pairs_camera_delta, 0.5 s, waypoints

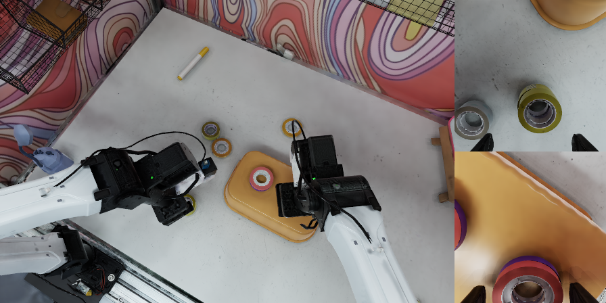R 156 104 660, -1 17 99, 100 -9 2, 66. L -107 102 669, 22 25 94, 48 81 -33, 60. Camera 742, -1 -37 -93

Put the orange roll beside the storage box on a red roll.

R: position x=-12 y=-28 z=-40 rotation rx=-0.2 ry=-0.3 rz=-0.4 grip=+3 | L: position x=-62 y=-56 z=-15 rotation rx=+4.3 ry=-1.1 rz=-14.0 grip=+1
